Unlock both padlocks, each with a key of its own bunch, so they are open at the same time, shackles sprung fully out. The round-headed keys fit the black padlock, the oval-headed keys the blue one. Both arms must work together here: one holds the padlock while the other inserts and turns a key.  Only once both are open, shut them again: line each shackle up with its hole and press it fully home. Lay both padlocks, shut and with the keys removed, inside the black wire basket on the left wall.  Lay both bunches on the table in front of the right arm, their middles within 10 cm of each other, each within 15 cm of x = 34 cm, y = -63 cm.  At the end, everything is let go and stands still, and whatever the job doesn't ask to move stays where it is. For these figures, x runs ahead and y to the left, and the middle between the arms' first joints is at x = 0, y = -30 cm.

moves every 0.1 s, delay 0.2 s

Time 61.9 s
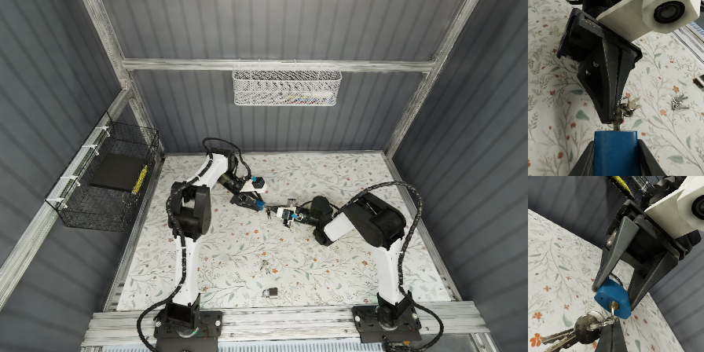C549 R505690376403499526522442578001 L500690376573561469463498407038

R499499500511499496500
R499498501519498493500
R500498502526497489500
R500497502530495487500
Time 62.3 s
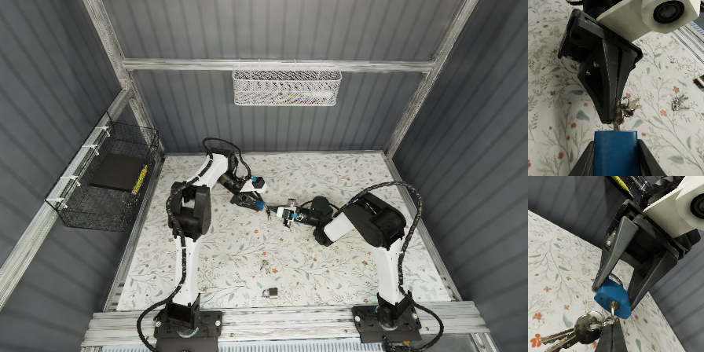C549 R505690376403499526521436574001 L500690376573561469463498407038

R500497502531495485500
R500496502532495485500
R500496501533495485500
R501496501534495484500
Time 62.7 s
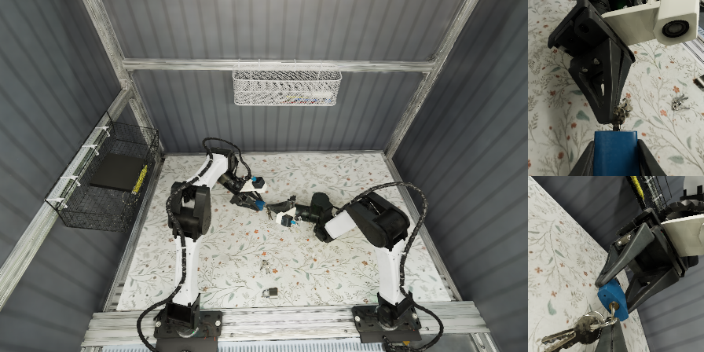C549 R506690376402503522509415552001 L500690376573561469463498407038

R501496501532495485499
R501496500531495485500
R501496500525496488500
R501497500519497490500
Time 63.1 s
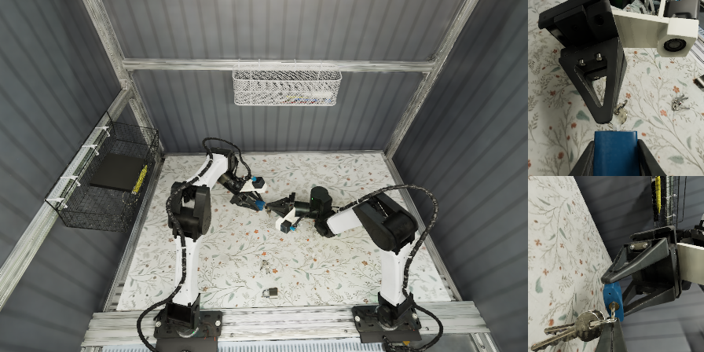C549 R506689376403511519493402520001 L500690376573561469463498407038

R502498499511498494499 L499501500
R503498499505499496500 L498502501500499501500
R505499498500500498499 L496503502501499502500
R508499497497501499499 L494504502
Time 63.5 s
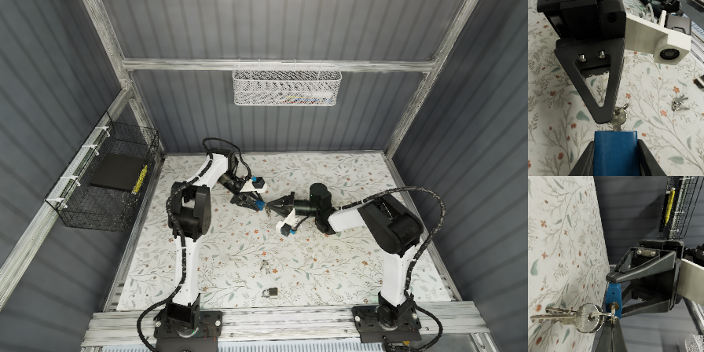C549 R506688376403513519488401507001 L500689376573561469463498407038

R511499495496501500499 L492505503501500503500
R514499492495501500500 L491506504502500504500
R516499491495501500500 L489507504502500505500
R516498491495501500499 L487509505502500505500
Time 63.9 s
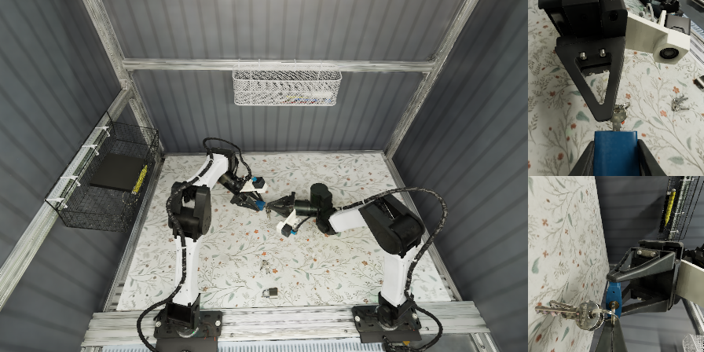C549 R507688375403513520488401507001 L501690376573561469462498407038

R514499492495500500499 L485510506503500506500
R512499493495500501499 L483511507503500506500
R508499495496500501499 L484510507503500506500
R506495497 L486510505502500506500
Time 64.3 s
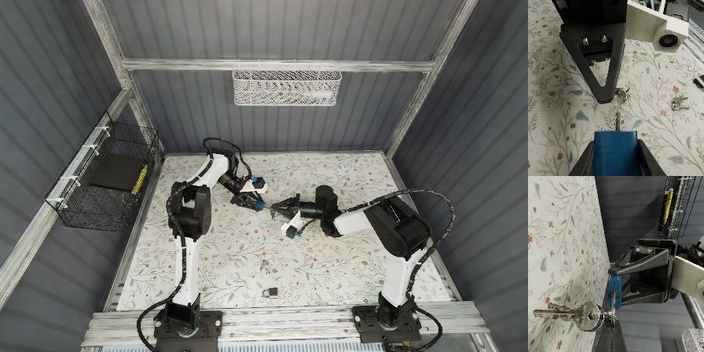C549 R511689373403514520488401510001 L500690376573561470463498407038

R504491500 L488511503502501506500
R504491500 L488512503502501506500
R504491501 L488512503501501506500
R504491501 L488512502501501506500
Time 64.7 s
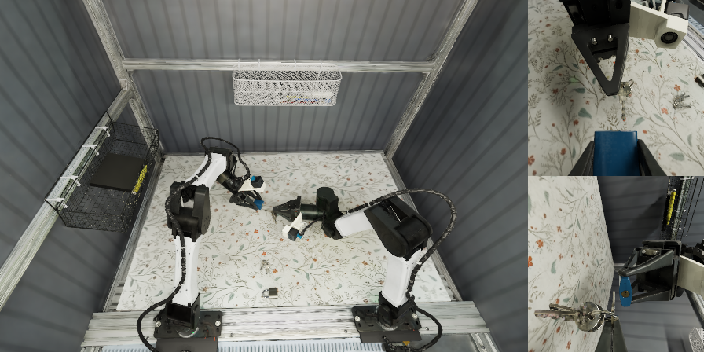C549 R511690373403515519487402513001 L499689377573562470463499407038

R503490501 L489511502501501506500
R501491500 L491511501501501506500
R500494499 L494509500500501505500
L497507500499500503500
